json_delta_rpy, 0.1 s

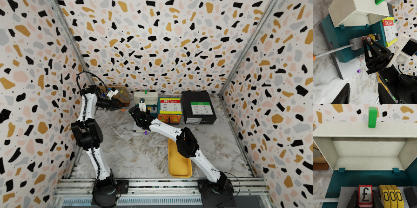R 478 133 143, 91 -3 -40, -3 -100 0, 21. L 432 271 222, 22 -79 -57, -26 -61 75, 41. Camera -100 59 905, 63 -2 -78, -1 -100 2

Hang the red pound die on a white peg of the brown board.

{"right": {"position": {"x": -0.3, "y": 0.2, "z": -0.3}, "rotation": {"roll": 0.0, "pitch": 0.0, "yaw": 0.2}, "grip": 0.10}, "left": {"position": {"x": -1.5, "y": -1.5, "z": 2.7}, "rotation": {"roll": -1.2, "pitch": 2.9, "yaw": 2.1}, "grip": 0.45}}
